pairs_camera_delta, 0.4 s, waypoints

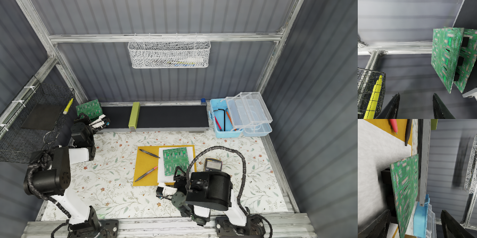R -1 262 863, -19 -63 75, -3 -76 -65, 65. L -490 -5 917, -43 -64 64, 4 69 72, 41. Camera 891, -1 -63 -78

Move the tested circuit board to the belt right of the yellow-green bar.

R: position x=-5 y=-8 z=+6 rotation rx=-0.5 ry=-0.3 rz=-1.4 grip=-40 | L: position x=+1 y=+1 z=+1 rotation rx=-0.4 ry=+0.2 rz=+0.0 grip=+1
